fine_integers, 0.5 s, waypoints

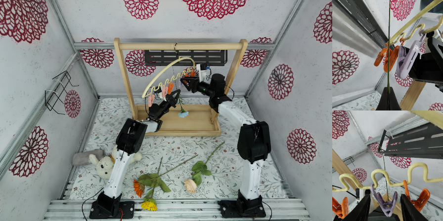R 557 -51 337, 58 81 0, 74 -53 -41, 47. L 553 -21 252, 58 -68 44, -78 -34 52, 1. Camera -122 59 891, 64 -1 -77, -1 -100 0
55689,-5082,33688,-16862,-4505,-13542,4671,55306,-2072,25153,12358,-1526,14671,118

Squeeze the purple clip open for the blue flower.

56747,-3443,32418,-17055,-4587,-13359,4725,55072,-2102,25139,12293,-1681,14586,0
